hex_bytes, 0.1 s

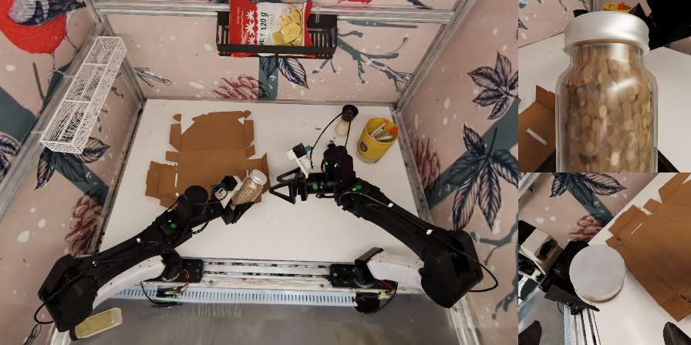R 61 718 370, -94 31 12, 30 64 71, 90. L -35 773 358, 80 31 51, 55 -7 -83, 62. Camera 929, 1 87 50, 100 -1 0

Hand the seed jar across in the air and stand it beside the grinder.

7FD8058038008008000008008008008038017F7C4B
